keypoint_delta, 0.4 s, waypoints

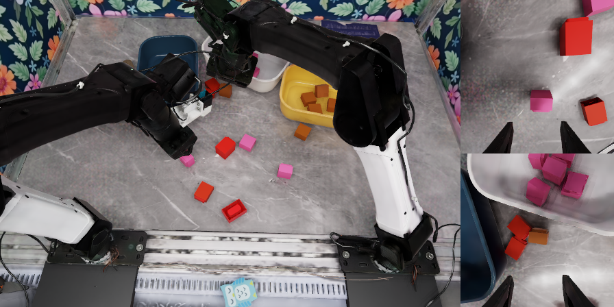R -6 584 531, -12 93 36, 95 21 -24, 52. L -115 609 356, 16 97 16, 69 1 -73, 51. Camera 693, 0 88 48, 100 0 0

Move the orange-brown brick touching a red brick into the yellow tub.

R494531513503500505511499501 L501513499494501484490503492
